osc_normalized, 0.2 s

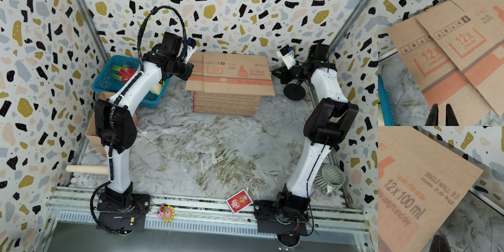R 568 -315 184, 59 54 -60, 67 -74 -1, 0. L 497 77 244, 58 -43 -69, -57 -82 3, 5. Camera -146 49 859, 52 2 -86, 5 -100 1

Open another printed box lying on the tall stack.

[0.002, -0.004, -0.047, 0.002, 0.004, -0.007, 1.00, 0.119, -0.111, -0.062, -0.008, -0.041, -0.062, 1.00]
